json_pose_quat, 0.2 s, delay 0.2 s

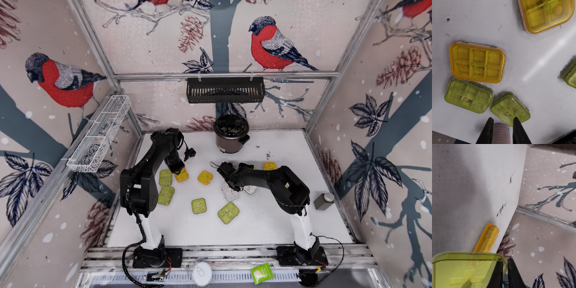R 401 -140 77, 69 -62 -36, 42 -5 91, 4. L 354 251 123, -2 0 -100, -81 -59 1, 19. Camera -118 50 887, 65 0 -76, -1 -100 -1
{"right": {"position": [0.401, -0.140, 0.077], "rotation": [0.541, 0.707, 0.425, 0.165], "gripper": 0.004}, "left": {"position": [0.354, 0.251, 0.123], "rotation": [0.002, 0.891, -0.455, -0.008], "gripper": 0.019}}

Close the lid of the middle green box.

{"right": {"gripper": 0.019}, "left": {"rotation": [0.002, 0.891, -0.455, -0.007]}}
